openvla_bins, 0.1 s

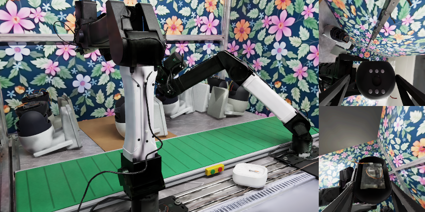R -111 -236 951, -69 -67 -26, -43 10 90, 73. L -153 -244 926, 37 -23 90, -37 -92 -8, 96. Camera 411, 1 -96 -27

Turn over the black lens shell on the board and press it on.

128 128 128 128 128 128 177 128 128 128 128 128 128 254
